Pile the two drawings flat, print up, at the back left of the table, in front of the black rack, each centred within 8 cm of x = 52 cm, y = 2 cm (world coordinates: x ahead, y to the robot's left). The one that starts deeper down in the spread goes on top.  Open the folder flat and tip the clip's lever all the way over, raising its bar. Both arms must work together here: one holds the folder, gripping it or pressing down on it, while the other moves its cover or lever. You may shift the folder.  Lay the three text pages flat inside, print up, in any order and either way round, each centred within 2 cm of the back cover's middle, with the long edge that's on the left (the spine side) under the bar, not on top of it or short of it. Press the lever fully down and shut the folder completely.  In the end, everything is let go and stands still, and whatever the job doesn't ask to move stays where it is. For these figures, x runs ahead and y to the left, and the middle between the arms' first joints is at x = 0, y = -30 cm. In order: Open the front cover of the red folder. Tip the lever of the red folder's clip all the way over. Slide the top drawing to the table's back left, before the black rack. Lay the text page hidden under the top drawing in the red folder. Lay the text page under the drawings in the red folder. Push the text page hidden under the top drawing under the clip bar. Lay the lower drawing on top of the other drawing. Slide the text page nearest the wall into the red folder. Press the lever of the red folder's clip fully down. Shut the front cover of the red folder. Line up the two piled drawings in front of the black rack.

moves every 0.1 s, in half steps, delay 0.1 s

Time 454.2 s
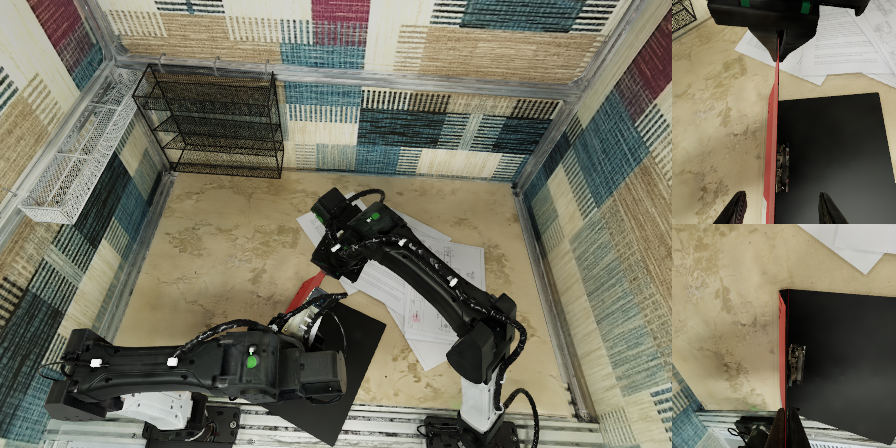C556 R500691351468594514584535459002 L489678317514570570587525457044

R498494498
R496496498
R496496498
R496496500
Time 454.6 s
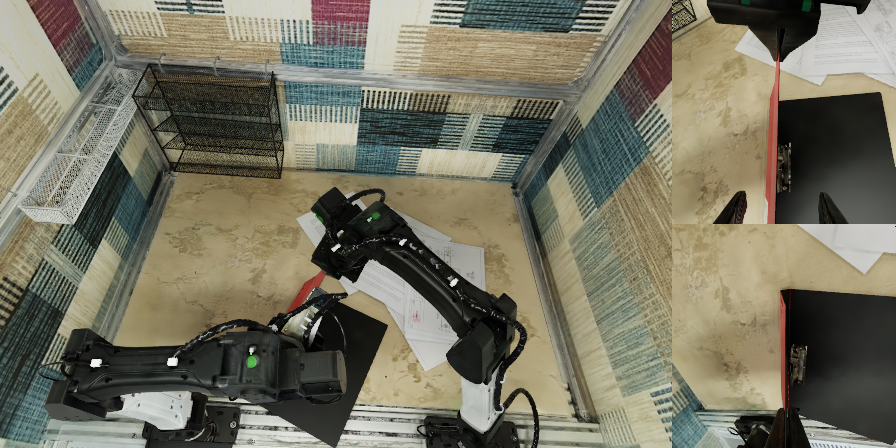C556 R500690351468594514584535459002 L489679317514570570587525457044

R496498500
R496498500
hold
hold
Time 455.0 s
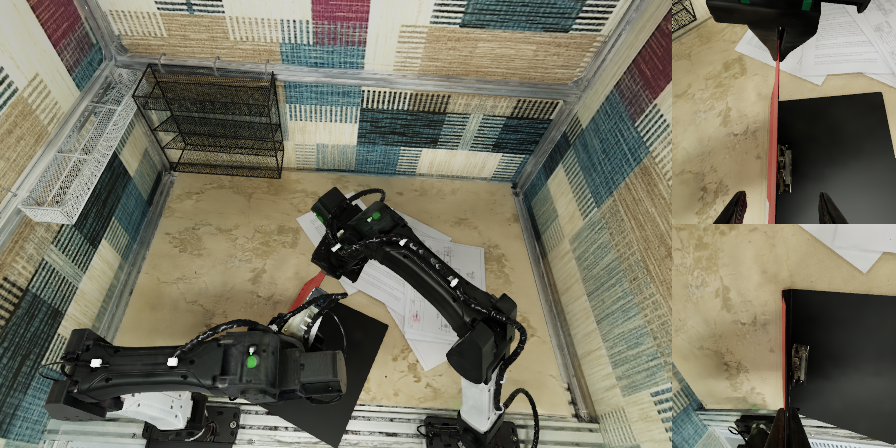C556 R500690351468594514584535459002 L489679317514570570587525457044

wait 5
R500498500502498500507 L501524518505498510495
R502500500 L505546538509496517495
R502500502 L507550540509496517500
R506500502502496500500 L514536533509500513494
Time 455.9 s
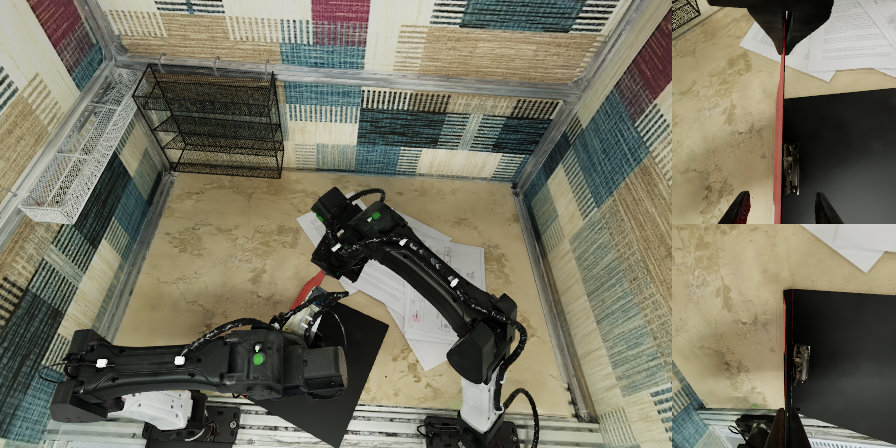C556 R500690351467593514584536459002 L487685320507570571586532460040

R508500501 L518518525511502507495
R508500501 L514510525510502505494
R508502503 L510512525511502507494
R508504503502498498539 L507508520511502507494
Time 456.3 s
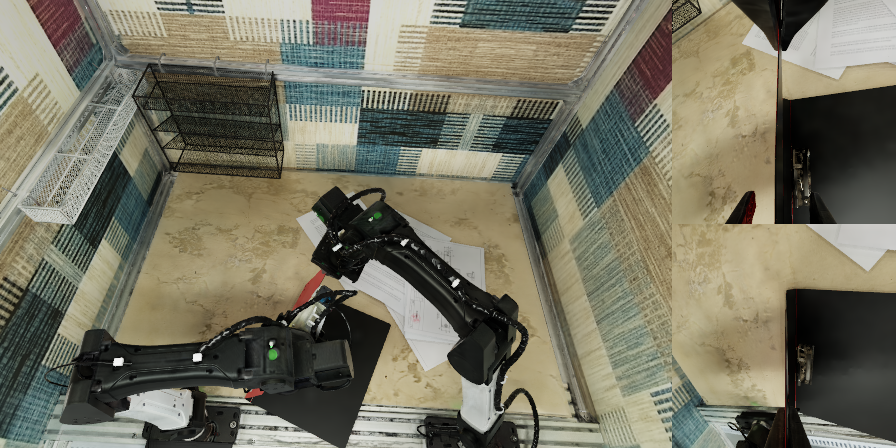C556 R500689350466593513584536460002 L488688323506569572585534460032

R508506505502498498539 L509502513508502505494
R508506505502500496521 L509498509508502503494
R508510505 L507498508508500503494
R504510506 L505498508506500504494
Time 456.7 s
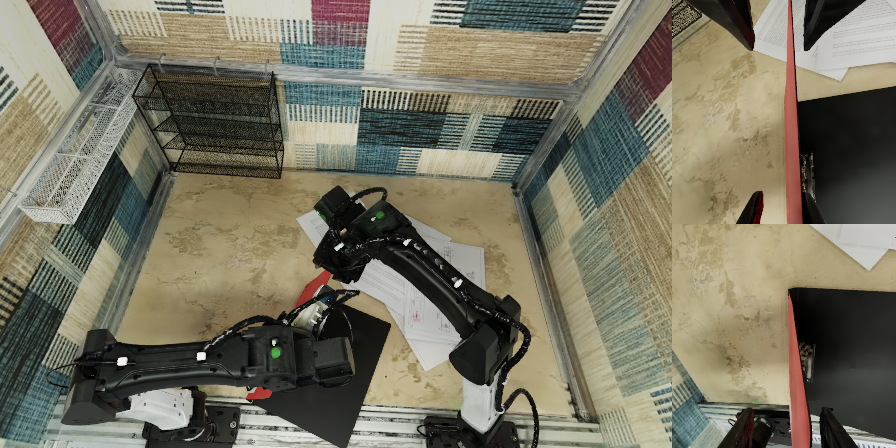C556 R500689350465593513584537460040 L488689324505569572584536460023

R504510504 L505498508506500504495
R502506506 L502498506
R502506504 L502498504
R502506504
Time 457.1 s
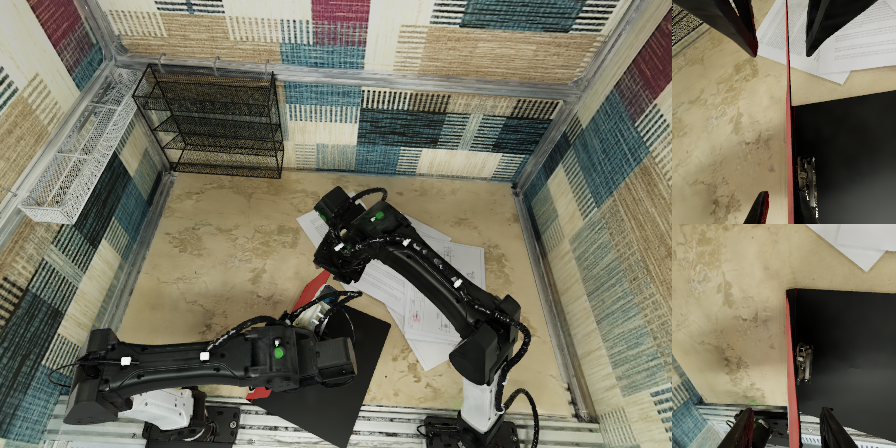C556 R501689350466593513584536461040 L489689325504567574584538460017

R500506502
R510478497505500512500
R521450490510500523500
R523434488512500527500
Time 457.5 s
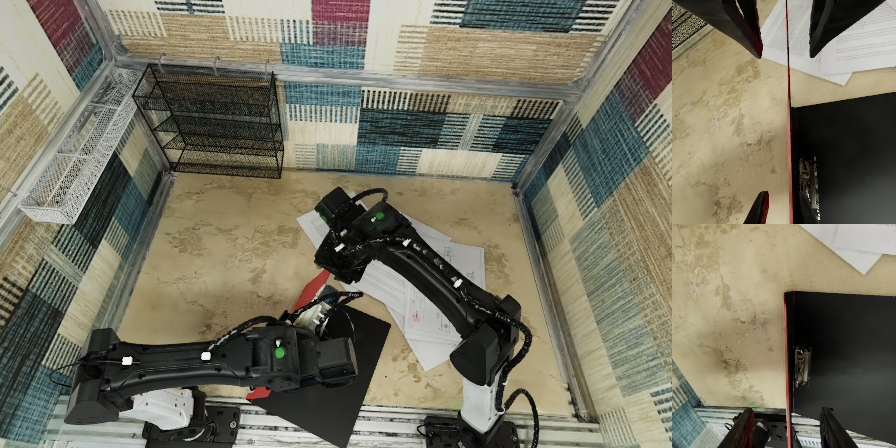C556 R502690350466593514584536460040 L489689325504566575583539461017

R520438477516488525500 L481494509495500488500
R516468465513476517500 L463490519490500479500
R519520451506468502495 L450486524486502471500
R519548451501464492495 L453486517482506467500
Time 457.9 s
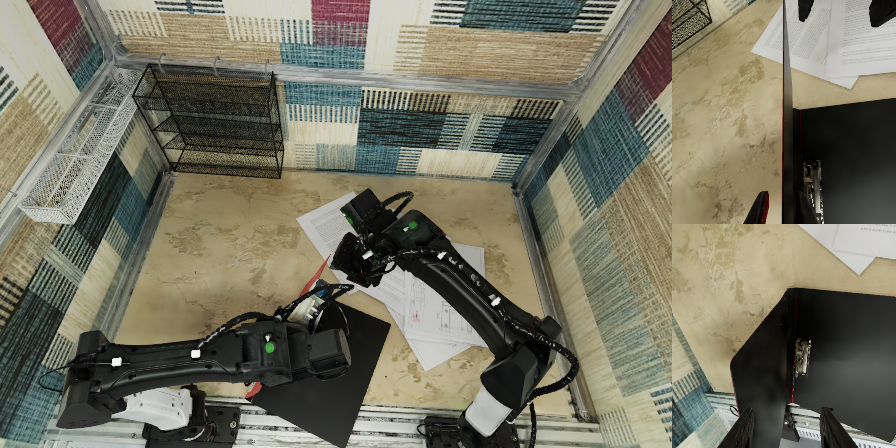C556 R509684346459589518583545466039 L485688328505566575586535463017

R511544461503468492494 L476492508484510471500
R509542459503466492494 L486498505484512471500
R513540455505464492494 L488502505482514471500
R511534457505466492494 L490500505484512471500
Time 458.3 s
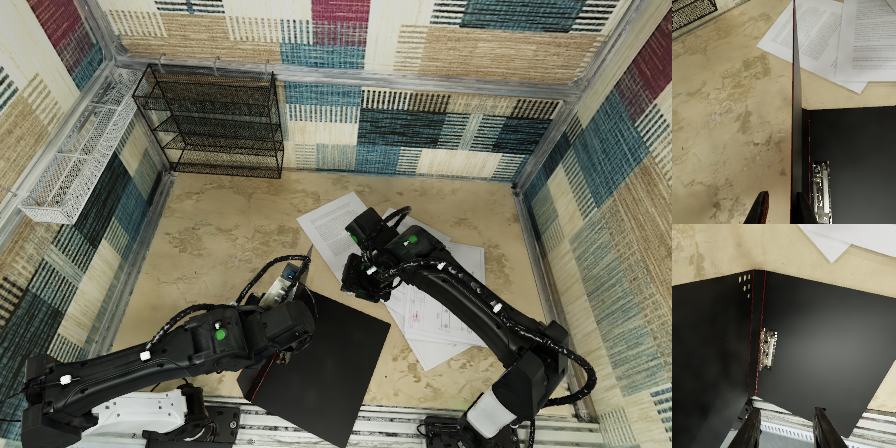C556 R514695339465593510591536479029 L475687333512570570590521463017

R513538455505464490494 L490494503486514469500
R515544455507464487494 L492494505486514465500
R515542459505468490494 L494496504488514467500
R513548459505466488494 L496494504488516465500
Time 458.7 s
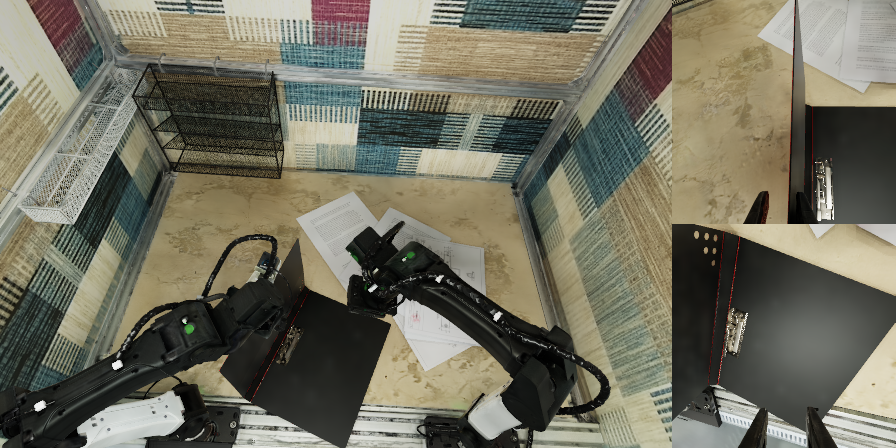C556 R517702332470595505595530493022 L468687335517572567593511464017

R509552461505464486494 L498494506487518463500
R506546468505468488494 L506492504492518467500
R500554468505466486494 L506492506493520464500
R492562472505464486495 L508490505493524460500
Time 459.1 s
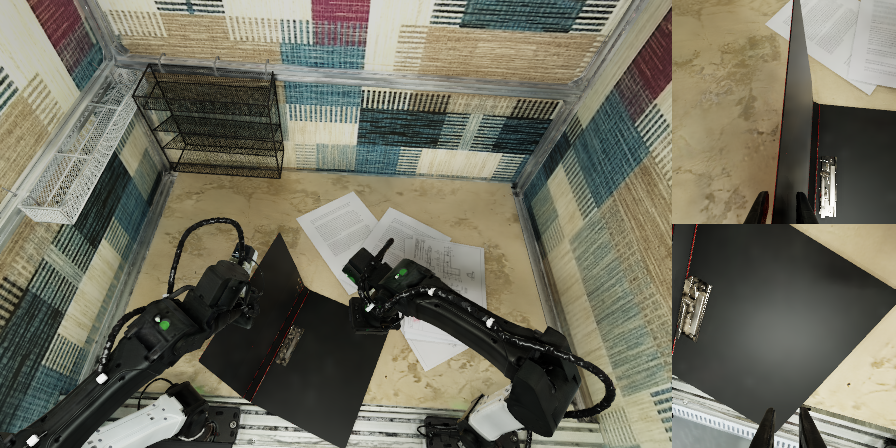C556 R520710325478598501597522509013 L461688337523575562594498467017

R490554479503470488500 L509488507495520464500
R483564481501470484500 L511486509499522462500
R477576486501468482500 L515484507501526460500
R479570485501472482500 L511482509501522464500
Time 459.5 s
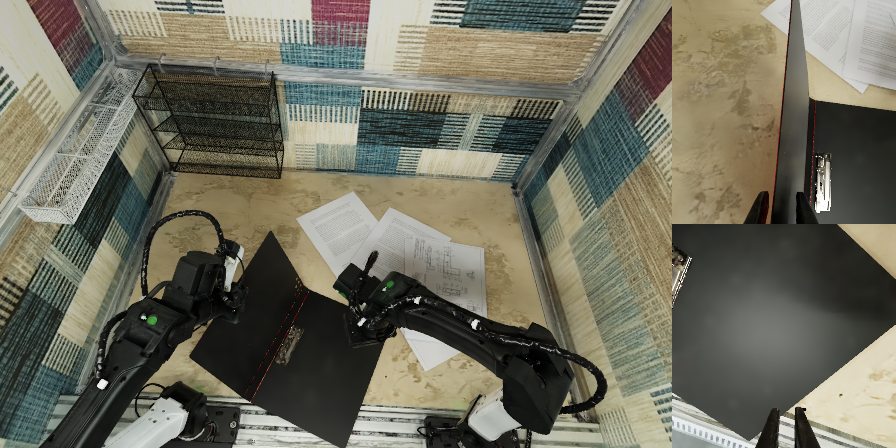C556 R519718322484599500596515525009 L456691339532576557594484468017

R479576481501470480500 L511482511503522464500
R477578484501468480500 L513486511503524462500
R479570485501472482500 L511488511504522466500
R485572487499476484495 L505490514503520464500
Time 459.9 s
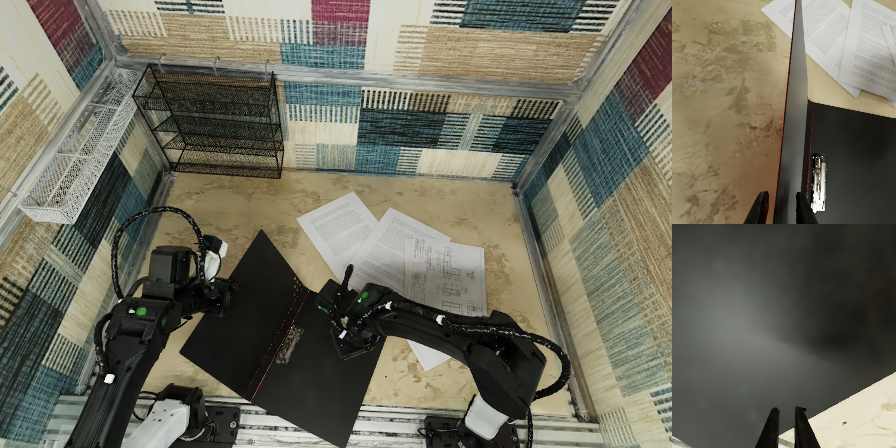C556 R514731320495600499591505542009 L449693342541574554591470473017

R487566489501480486495 L503492516503522460500
R493562492499488490500 L495498516501522456495
R497560490499492492500 L491504517501520454495
R503542492498496494500 L497504512503522452495
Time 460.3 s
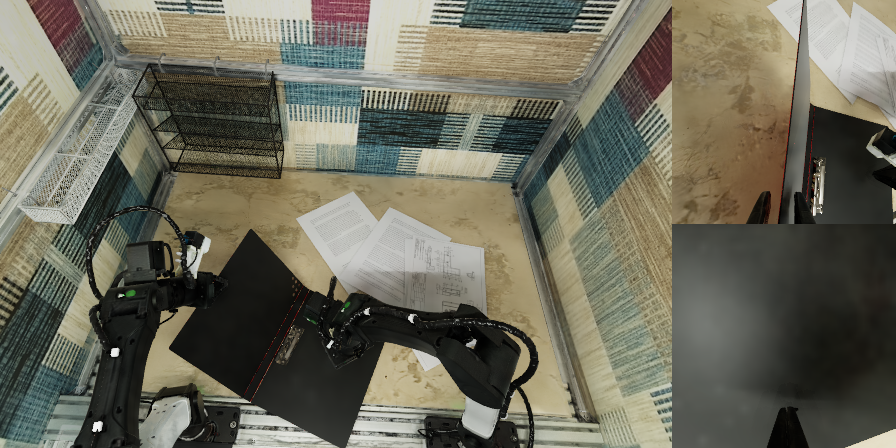C556 R513739319499600500588501548000 L442697346551571549586456475013

R502526494 L497502512505520452495
R502516494 L493504515504518450495
R503514492 L489506517504516450500
R505514490496500494500 L479516519505512460500
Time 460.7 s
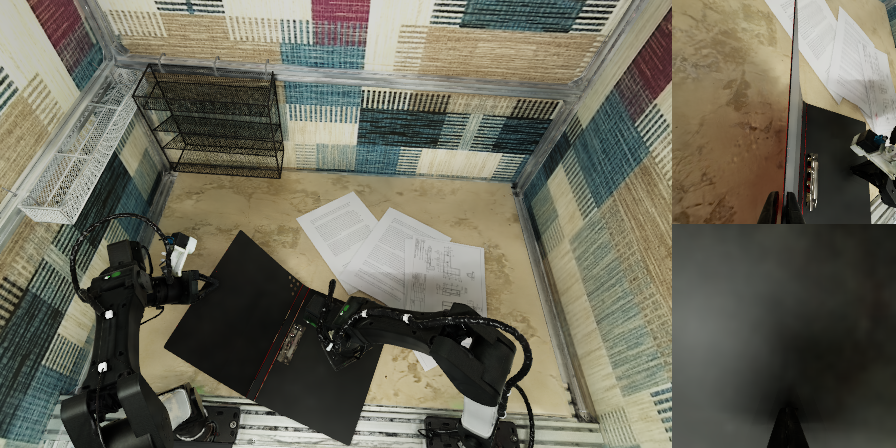C556 R512741320498600501587501549000 L437703348566561543574437477004

R507514489496500494500 L474522524508510469500
R505512490496500494500 L472528524513508479505
R505510492 L468534526513506483505
R505510492 L468540526515506489506
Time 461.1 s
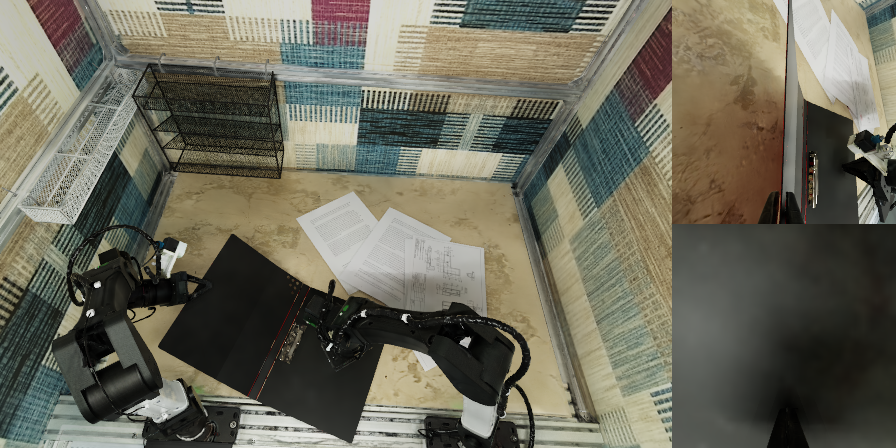C556 R512741319499600500587501549000 L431712351573555540566428478007

R505510492 L470544528515506491500
R505508492 L474544528518504493505
R505508492 L476544528518502493500
R505510492 L480544527518502495500
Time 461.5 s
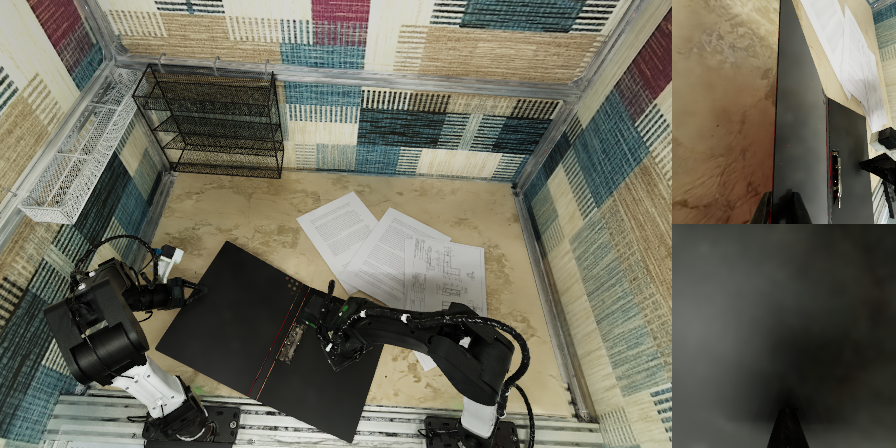C556 R512741319499600500587501549000 L426723353575554538564427478013

R505508492 L484540525518500495500
R505508492 L488526523520500497500
R505508492 L492520523520500497500
R505508492 L491518521520500497500
